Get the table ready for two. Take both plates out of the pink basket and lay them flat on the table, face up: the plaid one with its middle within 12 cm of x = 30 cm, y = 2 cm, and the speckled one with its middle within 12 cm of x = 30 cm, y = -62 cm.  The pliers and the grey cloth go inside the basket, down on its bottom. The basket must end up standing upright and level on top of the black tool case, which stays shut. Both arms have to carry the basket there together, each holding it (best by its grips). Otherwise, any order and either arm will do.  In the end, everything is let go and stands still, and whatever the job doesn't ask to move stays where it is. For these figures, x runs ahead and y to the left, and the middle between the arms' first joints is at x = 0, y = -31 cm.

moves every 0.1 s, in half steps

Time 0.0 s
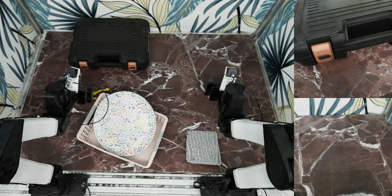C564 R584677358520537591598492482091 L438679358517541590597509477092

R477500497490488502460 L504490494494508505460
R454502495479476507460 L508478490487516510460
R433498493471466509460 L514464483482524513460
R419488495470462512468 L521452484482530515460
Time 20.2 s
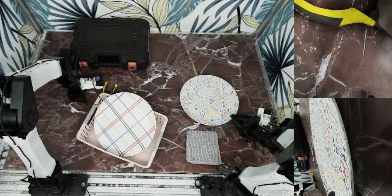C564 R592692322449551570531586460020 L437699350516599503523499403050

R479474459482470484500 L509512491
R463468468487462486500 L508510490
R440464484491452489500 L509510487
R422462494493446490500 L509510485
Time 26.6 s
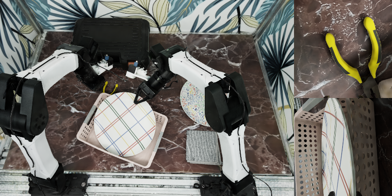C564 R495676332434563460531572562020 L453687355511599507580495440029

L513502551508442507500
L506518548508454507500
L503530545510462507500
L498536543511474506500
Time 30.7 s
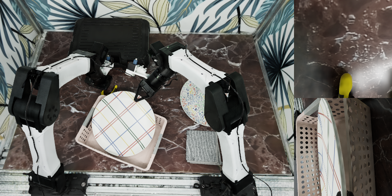C564 R494672334433563460530571563004 L456700361505599512593500462011

R515418519499502503497 L470466496
R522424514495504502497 L456448496
R528428513491506504497 L450428497
R522452505491504504497 L453408499
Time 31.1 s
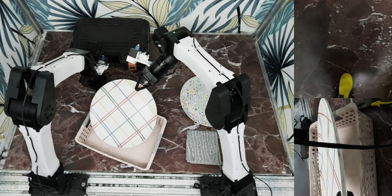C564 R496660339432563463530570565004 L449697360504600507593499464011

R514474496491502504497 L465392505510504498490
R504492489491500504497 L477388506510504498490
R500494491491500504497 L484398503509504496490
R499494494494500505497 L488414499505504498490
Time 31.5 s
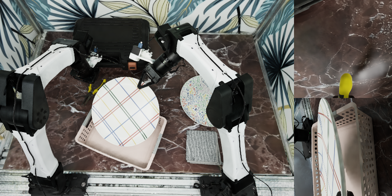C564 R498658339432563463531571563004 L445685361504599510593500463011

R498494495494500505497 L493438494
R497494497496500506497 L496444495
R497496497 L497444497505502498490
L496438502509500496490
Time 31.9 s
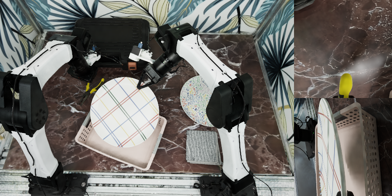C564 R497657338430561462530573562004 L444682360503600507593500462011

L497438503509500496490
L496440502509500496490
L497442503509500496490
L497442503509500496490
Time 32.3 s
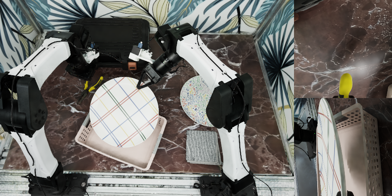C564 R497657338430560461529574561004 L443679360503600507593500463011

L499446503511500495490
L499450503511500495490
L501456502509500496490
L501460502509500496490
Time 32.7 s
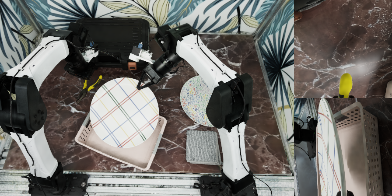C564 R497658338430560461529574561004 L443677360503600507593500463011

L502462504511502495490
L502464505511500495490
L502466505509500496490
L503478503505500498490
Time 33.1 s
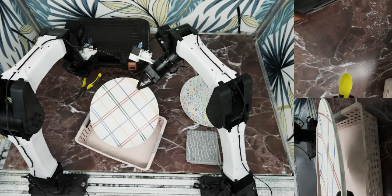C564 R497658338430560461529574561004 L443673360504599511593500463011

L503492503
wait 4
L497478488502498499490
L495452474505496498490
L493428461508494498490
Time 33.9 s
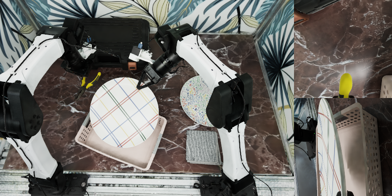C564 R497658338430560461529574561004 L443670360505599512593500462011

L491414451510492498490
L494422443508490498490
L496438438504490498490
L503452435502490499490
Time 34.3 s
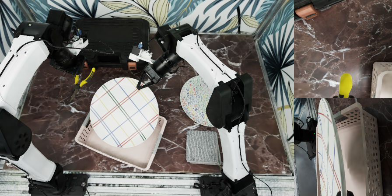C564 R497658338430560461529574561004 L442653352507597522594501466011

L510460430502490499490
R514508507486508504497 L520468425504490498490
R528514513472516506497 L529474423505490498490
R525514526461522511497 L531482424506488499490
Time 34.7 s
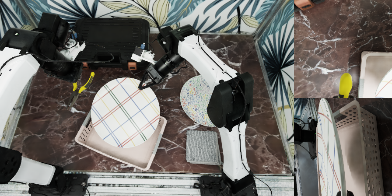C564 R500659339428557461530577556004 L446644340509596527595500468011

R514510535457528513497 L533488428508488498490
R486506537457528513497 L536496429508486498490
R466496540462526513497 L536502431511486499490
R439486545473524512497 L535504433513486499490
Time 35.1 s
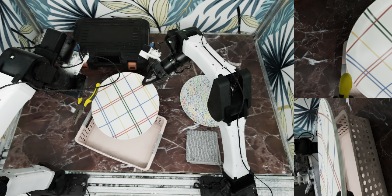C564 R501662345421548462535586537004 L453641327512594532595499469011

R425482552482524513497 L534506436514484498490
R411484550487524510497 L520506467513484499490
R403486547491522509497 L508508494509484500490
R396492546493522508497 L499512516505486502490
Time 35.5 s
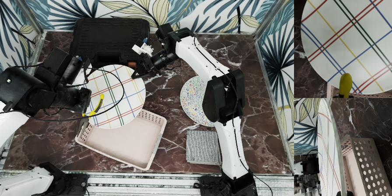C564 R490661351416545469537589528004 L457640318513592536596498471011

R396494546494522505497 L498516519504490505490
R396500541497524503497 L499516518503492503490
R395504539501526502497 L499516518503494503490
R396510537504528500497 L500512515502494504490
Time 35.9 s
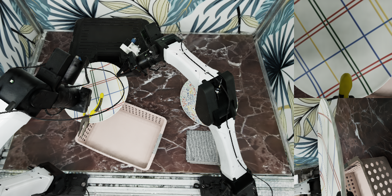C564 R475662353414543474539590519004 L456641319511592537597499474011

R395514535505530498497 L501506513
R396518532506534499497 L502504508
R396520532509536500497 L502502504
R399528529509540500497
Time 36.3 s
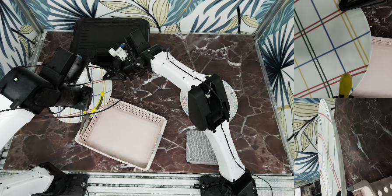C564 R463666352413546481544589513004 L456642321510592538597500476011

R400524531512544503497
R410528535516546506497
R420532537519548507497
R439536544522546510497
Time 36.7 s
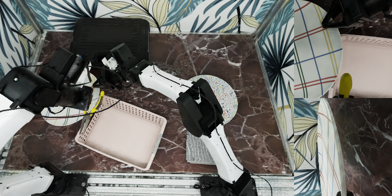C564 R451676349414551494550586503004 L456642321510592538597500476011

R453538550525544511497
R468538554528538513497
R475532556529532515497
R481528550526526513497
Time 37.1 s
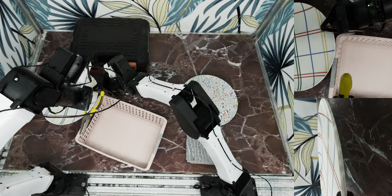C564 R449685350414550506550586500004 L456642321510592538597500476011

R482526543522520510497
R483522539522516510497
R479504536523514512497
R481500535523514512497
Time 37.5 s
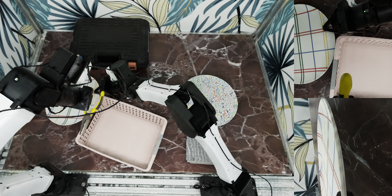C564 R449691351414550509550586500004 L456642321510592538597500476011

R485498533520514511497
R484502532519514509497
R486506531517512508497
R486510531516512506497
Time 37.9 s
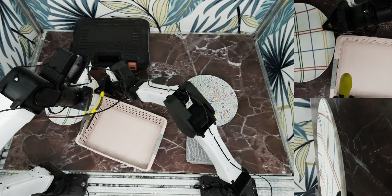C564 R449692352413548510548587501004 L456642320509592538597500476011

R487514528516512506497
R488516527515512504497
R490514527512514503497
R492512526512514503497
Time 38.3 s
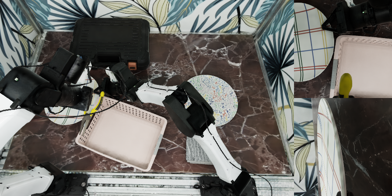C564 R448693352412547511547588503004 L456642320509592538597500476011

R494512525512514501497
R494512525512514501497
R492510526512514501497
R494510525512514501497
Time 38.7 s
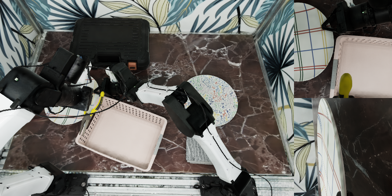C564 R448693353412546511546589503004 L456642320509592538597500476011

R493510523512512501497
R497506521511512499497
R499504518508510498497
R503504516505508498497
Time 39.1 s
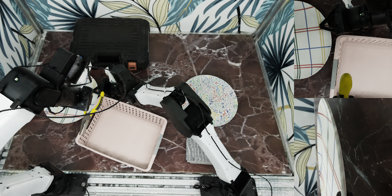C564 R446694354412544515545589505004 L456642320509592538597500476011

R506504513503506497497
R506504508
R505504506
R504504505
